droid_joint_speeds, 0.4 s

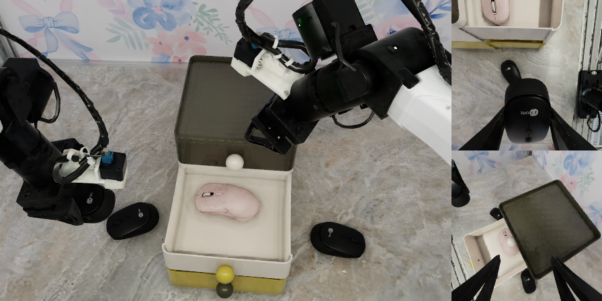R joints 34 98 104 -59 -13 -22, 343 -28 273, 35 51 -78, 86 -51 5, 78. L joints -1 84 77 -82 17 90, 245 251 179, 0 -30 -95, -100 2 -1, 59. Camera -111 11 778, 61 3 -79, 4 -100 -1

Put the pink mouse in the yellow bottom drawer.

[0.35, -0.47, -0.67, 0.23, 0.37, 0.25, 0.15, -0.01, 0.00, 0.00, -0.01, 0.00, 0.00, 0.41]
